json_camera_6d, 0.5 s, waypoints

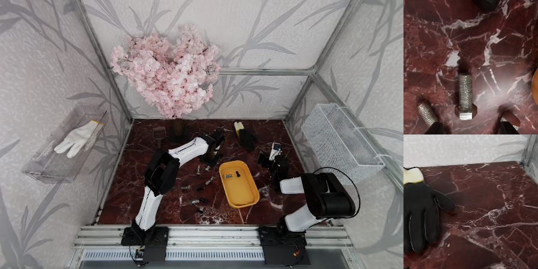R 380 108 922, 16 -50 85, 99 12 -12, 92. L 42 160 913, 8 52 85, 86 39 -32, 43. Camera 880, 1 -63 -77
{"right": {"position": [0.380, 0.108, 0.922], "rotation": [0.043, -0.856, -0.515, 0.986, 0.120, -0.117], "gripper": 0.092}, "left": {"position": [0.042, 0.160, 0.913], "rotation": [0.497, -0.760, 0.419, 0.864, 0.387, -0.323], "gripper": 0.043}}

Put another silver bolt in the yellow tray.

{"right": {"position": [0.380, 0.108, 0.922], "rotation": [0.043, -0.856, -0.515, 0.986, 0.120, -0.117], "gripper": 0.092}, "left": {"position": [0.037, 0.164, 0.919], "rotation": [0.495, -0.750, 0.438, 0.866, 0.386, -0.318], "gripper": 0.044}}
